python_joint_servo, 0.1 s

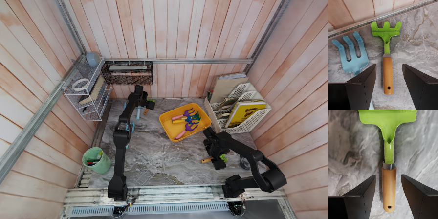R joints 20 82 44 -57 2 100, 183 -244 30, -7 -5 -100, -98 -17 8, 36. L joints -8 142 130 -45 6 10, 601 199 86, 52 -19 -83, -34 -94 0, 38. Camera -111 67 892, 63 -2 -77, -2 -100 0
right.servo_j([0.343, 1.436, 0.770, -0.995, 0.027, 1.743])
right.gripper.move(0.036)
left.servo_j([-0.146, 2.479, 2.274, -0.788, 0.112, 0.174])
left.gripper.move(0.038)

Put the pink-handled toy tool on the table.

right.servo_j([0.342, 1.418, 0.818, -1.065, 0.027, 1.739])
right.gripper.move(0.037)
